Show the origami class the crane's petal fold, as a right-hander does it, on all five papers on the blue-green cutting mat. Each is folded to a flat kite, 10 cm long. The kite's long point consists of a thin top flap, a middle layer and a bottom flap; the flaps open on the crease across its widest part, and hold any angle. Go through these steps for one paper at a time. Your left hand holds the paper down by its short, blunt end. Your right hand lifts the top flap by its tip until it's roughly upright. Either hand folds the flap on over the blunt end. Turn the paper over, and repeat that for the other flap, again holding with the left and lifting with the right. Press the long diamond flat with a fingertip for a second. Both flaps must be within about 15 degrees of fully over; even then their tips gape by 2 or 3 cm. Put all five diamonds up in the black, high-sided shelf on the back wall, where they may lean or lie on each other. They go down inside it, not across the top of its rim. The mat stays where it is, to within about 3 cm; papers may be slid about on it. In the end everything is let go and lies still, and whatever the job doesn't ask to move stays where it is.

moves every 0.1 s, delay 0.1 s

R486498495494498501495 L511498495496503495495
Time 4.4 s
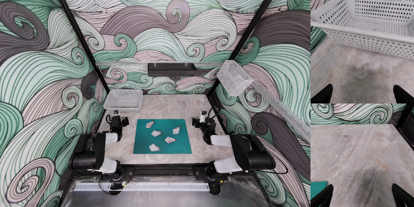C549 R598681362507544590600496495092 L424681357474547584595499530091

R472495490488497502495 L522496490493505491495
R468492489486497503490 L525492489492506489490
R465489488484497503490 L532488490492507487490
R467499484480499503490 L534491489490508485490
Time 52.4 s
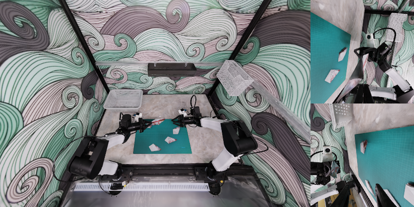C549 R537677347410541514541591494040 L493662336590521538516403517001

R474457502511517524500 L500494501504500500500
R478457502511517523500 L500495501503500500500
R483458503511516521500 L500498501
R490463506511512516500
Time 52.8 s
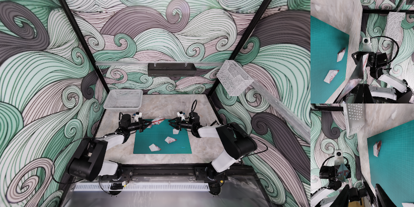C549 R528673344407526527524597491040 L493661336590520538516402514001

R493470504509511514500
R495478501507509512500
R494486495505508511500
R494488494504508510500
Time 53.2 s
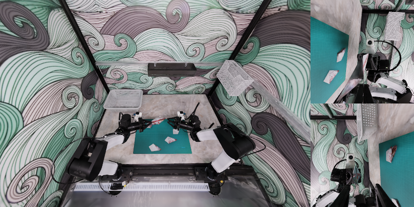C549 R525667345408514537513599494040 L493661336590520538516402513001

R495487494505508510500
R496485494505508510500
R498486497505506509500
R500487498505505507500
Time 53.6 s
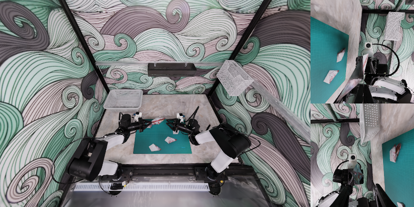C549 R523667343410509542507600494040 L493661336590520538516402513001

R501488500505503506500
R501490498504502504500
R500492497503501504500
R500492496503501503500
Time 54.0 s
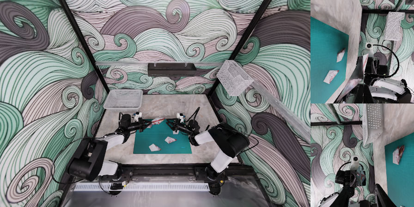C549 R522666343411506544505600495040 L493661336590520538516402513001

R500493497503501503500
R500494498503500502500
R500494499503500502500
R500497500
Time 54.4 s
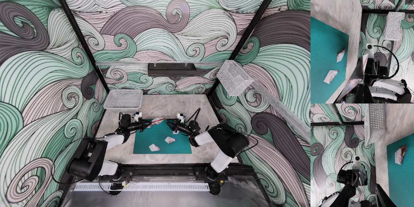C549 R522665343411503545502600497040 L493661336590520538516402513001

hold
hold
hold
hold
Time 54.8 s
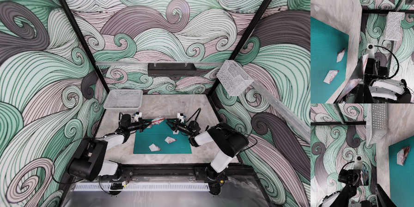C549 R522664343411502545501600499040 L493661336590520538516402513001

R492500505
R483499510499499500500
R476498515499498500495
R473496519499498500495
R483499515499500499490
R491502509498501499490
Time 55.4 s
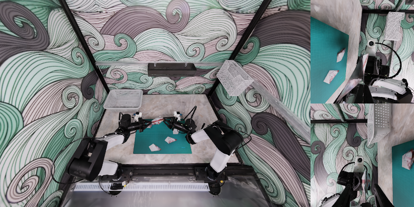C549 R515663346410501543501600500034 L493661336590520538516402513001

R497503505498501498490
R498503504498501499490
R498502504499500499490
R498500503499500499490
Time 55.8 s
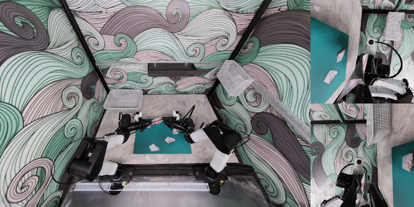C549 R514664347410502543501600498018 L493661336590520538516402513001

R498500503500500499492
R499499502500500500494
R499499501501500500495
R500499500501500500495
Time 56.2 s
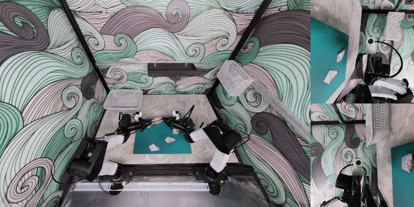C549 R514664348410503544502600497004 L493660337590520538516402513001

R500497500
R499496500
R500496500
R500496500
R499496500501499501505 L500502500499500500514
R500497500 L500502499499500500511
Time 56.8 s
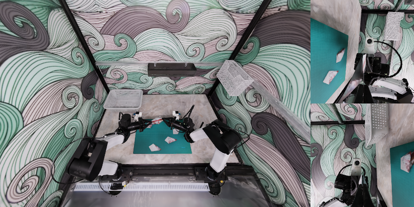C549 R514665348410504544503600497000 L493660337590519539516402512003

R500497500 L500502499499500500507
hold
hold
hold
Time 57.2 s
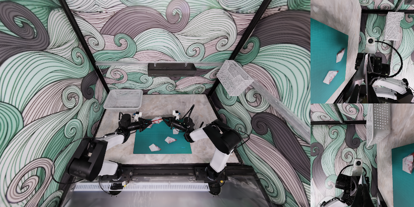C549 R514663348410502544502600499000 L493660337590519539516402512012

L490501496
R501502499 L481502492
R500501499 L473502487
R500501499 L472502482
L473503479
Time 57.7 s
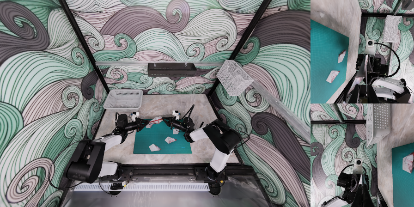C549 R514664348410502543502600498000 L487660337589519541515402513012

L474504478499504500500
R513494506500504500500 L485503480499505500500
R524487511499507500500 L495502483500505500500
R534480515499510499500 L503502486500506499500
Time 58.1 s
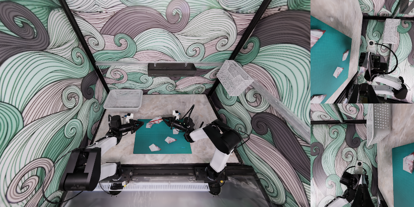C549 R515663349410502544502600498001 L478660334588520543515402514012

R538474517500511500500 L514507485499507503500
R536475517499510499500 L525513482499508506500
R535483517497510498500 L532518481499509509500
R534487518496510498500 L533520483499508510495
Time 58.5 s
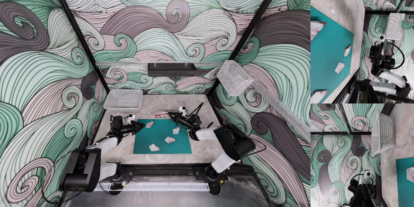C549 R526654355416499555500600501001 L482663330590523537519403514012

R533484519496510498500 L530522488499506511495
R532481519497509498500 L528524490499505512495
R532476521498509499500 L527523493499505512495
R533474521499509499500 L526520495500505511500
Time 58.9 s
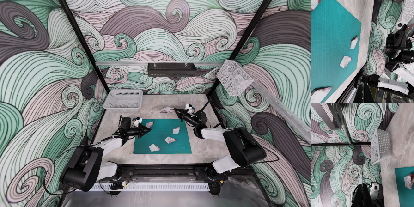C549 R537649362423501564501600498001 L492669325590533527530406515001

R532476520499509499500 L526519496501505511500
R531476519498509499500 L525519495501505510500
R531474519498509499500 L524519495501505510500
R530473519499509499500 L523519496500504510500
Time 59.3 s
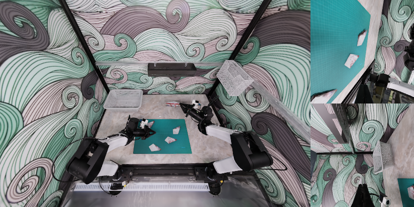C549 R547642369430501572500600498001 L500675323588543520541410514000

R531472520499510499500 L522518496501504509500
R531472520498510499500 L522517496501505509500
R532472521498511499500 L521517496500505509500
R532470521499511499500 L520516497500505508500
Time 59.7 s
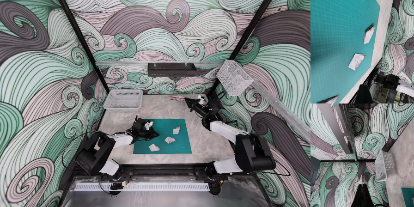C549 R556634376437501578500600498001 L507681321585551515549414513000

R533470521499512499500 L519516496500504508500
R532470521499512499500 L517516494500504508500
R532470522498512499500 L516515494500504507500
R531471523498513499500 L515513495500504507500
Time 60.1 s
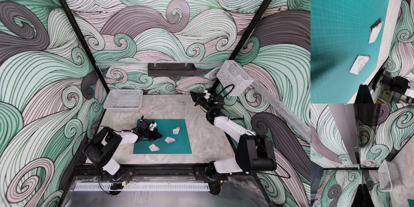C549 R565624383445500584500600500001 L513686320582557511556418511000

R531475524497513499500 L514513496500504506500
R530478525495513499500 L512511496500503505500
R529481526494513499500 L510510496500503505500
R527481525494513499500 L508508496500503504500
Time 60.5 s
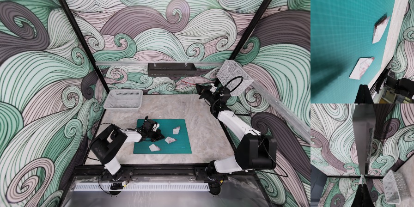C549 R573612391454498589500600502001 L517689320579561508560421510000

R520489518495510499500 L507505497501502503500
R516492515495509499500 L504504497501502502500
R513494513495509499500 L503503497
R511491514496508499500 L502502497
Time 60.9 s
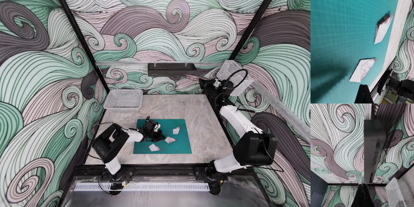C549 R578605396462499592500600500001 L518690320578562507562422509000

R509490511497508499500 L502502497
R508493509497507499500 L502501497
R508496508496506499500 L502501498
R506497508496505499500 L501501499
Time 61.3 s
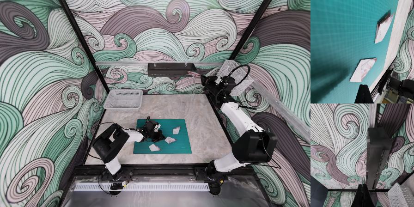C549 R580601399467500594499600500001 L518690319577563507562422508000

R504497508497504499500
R504497507497504499500
R503497506497504499500
R502498505498503499500
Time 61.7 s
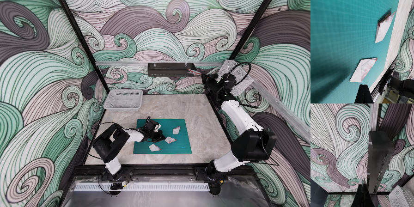C549 R581599401470501595499600499001 L518691319577563506563423508000

R501500503498503499500
R500502502498502499500
R500502502
R499502502
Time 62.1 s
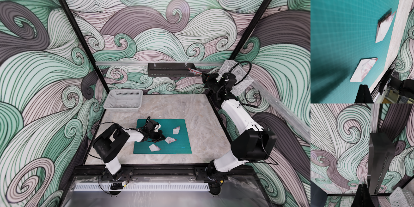C549 R582598401471501596499600499001 L518691319577563506563423508000

R499502502
R500501502
hold
hold
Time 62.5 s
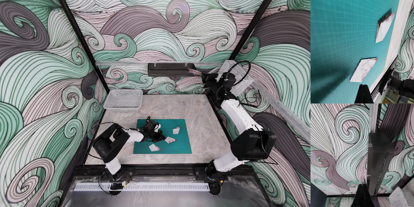C549 R581598402472503596499600497001 L518691319577563506563423508000

hold
hold
hold
hold
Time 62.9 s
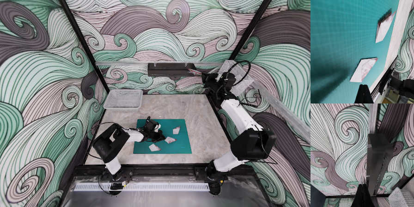C549 R582599402472503596500600497001 L518691319577563506563423508000

hold
R496498514499500497500
R491496528499500495500
R488497537498499493500
R487504539496499492500
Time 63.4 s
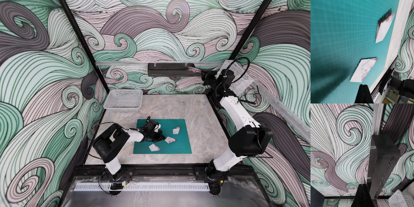C549 R580596408472502596503600498001 L518691319577563506563423508000

R489509539494500491500
R490509537494501491500
R491512533494501492500
R492515526494500493500
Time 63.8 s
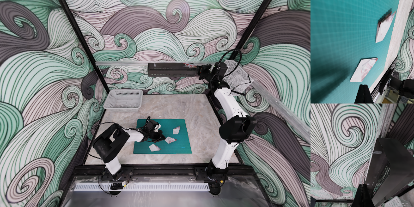C549 R576595421472506596511599498001 L518691319577563506563423508000

R494517521494500494500
R496516517495500495500
R496514514495501496500
R496512512496500497500
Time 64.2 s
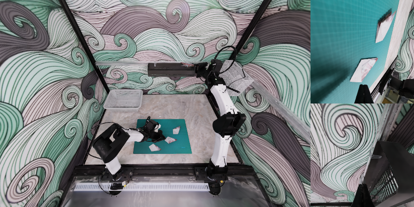C549 R575597428472509596517598495001 L518691319577563506563423508000

R497510510496500498500
R497511509496500498500
R498512507496500499500
R498515505497500496500
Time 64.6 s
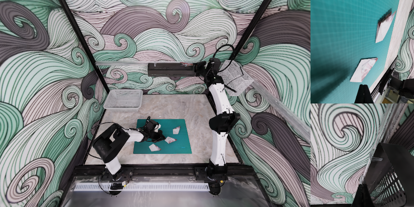C549 R574596431472510596519598495001 L518691319577563506563423508000

R498517505498499493500
R498515505499499492500
R498515504504498475500
R498515504508496458500
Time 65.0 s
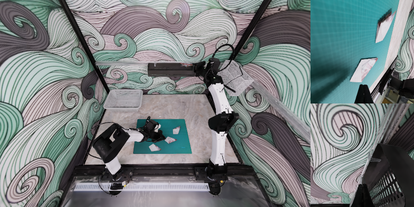C549 R574598432473512595526596496001 L518691319577563506563423508000

R498513504512495445500
R499507502516493437500
R499506502512495453500
R499506502507497470500
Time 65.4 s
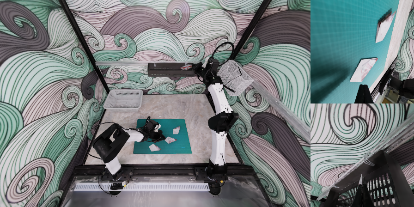C549 R575600433473513595567573509001 L518691319577563506563423508000

R499507502503498485500
R499506502501499493500
R499507502500499497500
R499507502
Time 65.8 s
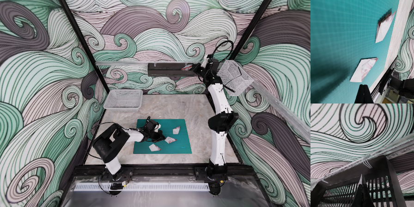C549 R576599433474513596579559514001 L518691319577563506563423508000

R499508502
R499508501
R499507500
R500507499497500500500
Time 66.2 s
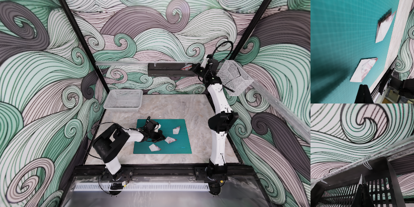C549 R576599434474511596580558515001 L518691319577563506563423508000

R500507499497500500500
R500507499497500500500
R500507499496500500500
R500506499496500500500
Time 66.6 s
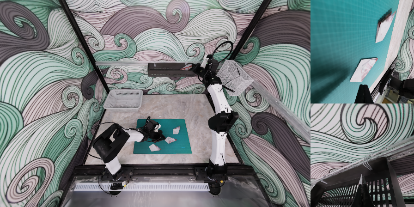C549 R576599434474511596580558516001 L518691319577563506563423508000

R500506499496500500500
R500506499497500500500
R500506501
R500506501
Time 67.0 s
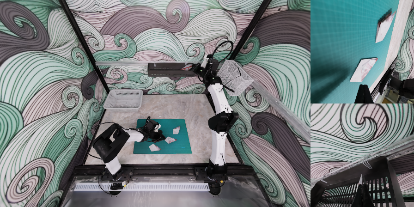C549 R576599433474512596580558515000 L518691319577563506563423508000

R500506501
R500505501
R500505501
R500504501
R500504501
R500504501
R500504501
R500504501
R500504501
R500504501499500500516
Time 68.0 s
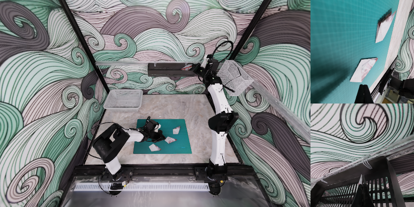C549 R576599433474512596580558515000 L518691319577563506563423508000

R500504501499500500516
R500499501501500500511
R503501502
R503502502
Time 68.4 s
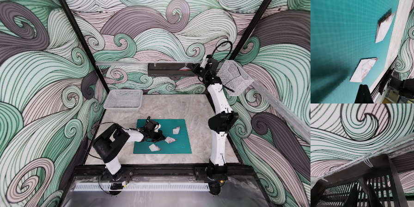C549 R575600433472513595580558515015 L518691319577563506563423508000

R503502502
R507501487
R511498473
R510495474
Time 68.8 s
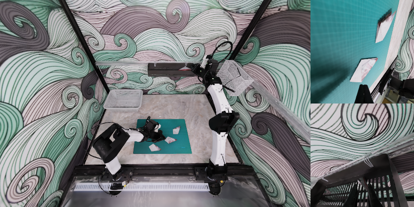C549 R575601431472513595580558515016 L518691319577563506563423508000

R511490473
R515484471505501500500
R514483474504501500500
R512478469503500499500
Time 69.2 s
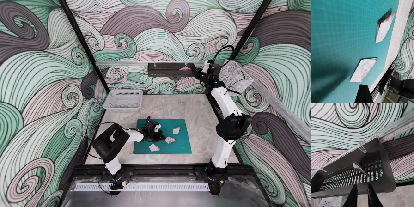C549 R577608421473523594580559508016 L518691319577563506563423508000

R507459463507497498500
R505450452508495497500
R504438461513495498500
R501442463513495498500
